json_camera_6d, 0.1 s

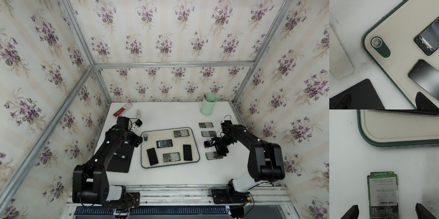R 319 273 876, -33 67 67, -10 -73 68, 68. L -182 187 869, 28 28 92, 83 41 -37, 78. Camera 899, -1 -67 -75
{"right": {"position": [0.319, 0.273, 0.876], "rotation": [-0.940, -0.158, -0.302, -0.096, -0.727, 0.679], "gripper": 0.068}, "left": {"position": [-0.182, 0.187, 0.869], "rotation": [0.479, -0.870, 0.118, 0.834, 0.408, -0.372], "gripper": 0.078}}

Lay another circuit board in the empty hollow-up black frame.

{"right": {"position": [0.326, 0.274, 0.871], "rotation": [-0.931, -0.146, -0.335, -0.123, -0.738, 0.663], "gripper": 0.067}, "left": {"position": [-0.183, 0.187, 0.869], "rotation": [0.479, -0.870, 0.118, 0.834, 0.409, -0.371], "gripper": 0.078}}
